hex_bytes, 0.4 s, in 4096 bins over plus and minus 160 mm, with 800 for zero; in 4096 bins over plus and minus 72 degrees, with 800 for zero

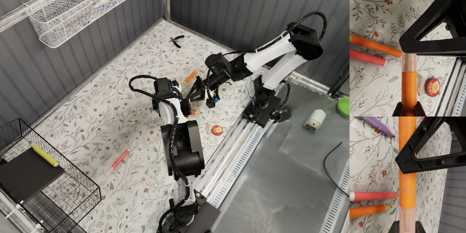R 66 885 668, -78 54 -30, -59 -81 8, 14. L 51 880 598, 47 77 43, 87 -50 -6, 14. Camera 998, 0 84 55, 100 0 0

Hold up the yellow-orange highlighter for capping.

66D8167C27E872C818FFF6B87F381C7F57697A6AB9
